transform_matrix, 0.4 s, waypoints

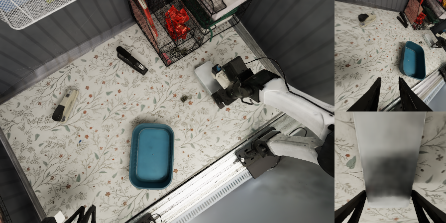R 259 -309 38, 16 -1 -99, 4 -100 2, 87. L 187 313 189, 58 -48 -66, -35 -88 32, 35. Camera 231 -6 774, 13 -9 -99, -55 -84 0
right matrix: 0.986 0.039 0.162 0.259 0.042 -0.999 -0.014 -0.309 0.161 0.021 -0.987 0.038; gripper: 0.087
left matrix: 0.732 -0.353 0.583 0.187 -0.045 -0.879 -0.475 0.313 0.680 0.321 -0.659 0.189; gripper: 0.035

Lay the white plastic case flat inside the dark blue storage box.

right matrix: 0.986 0.040 0.163 0.262 0.039 -0.999 0.007 -0.313 0.163 0.000 -0.987 0.033; gripper: 0.073
left matrix: 0.731 -0.353 0.584 0.188 -0.044 -0.878 -0.476 0.313 0.681 0.322 -0.658 0.189; gripper: 0.036
